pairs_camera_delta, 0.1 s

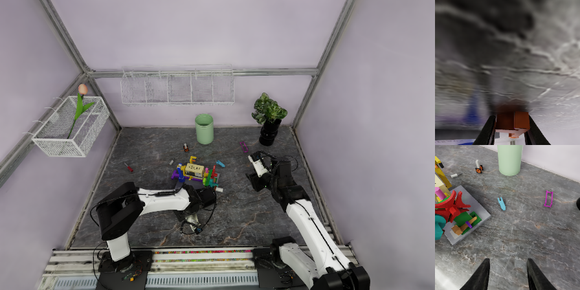R 147 120 795, -42 -14 90, 85 -42 33, 44. L -162 303 865, -34 37 87, -78 41 -47, 28. Camera 878, 0 -63 -77

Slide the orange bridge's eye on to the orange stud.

R: position x=+0 y=+0 z=+0 rotation rx=-0.1 ry=+0.0 rz=+0.1 grip=-1 | L: position x=+0 y=+0 z=+0 grip=-28
